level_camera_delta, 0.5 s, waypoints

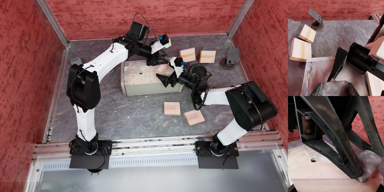R 89 663 490, -81 8 58, 59 0 81, 86. L 95 616 517, 88 48 2, 2 1 -100, 36. Camera 845, -1 89 46, 100 1 0

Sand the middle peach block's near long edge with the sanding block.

R500491500499501500460 L507489514498501502495
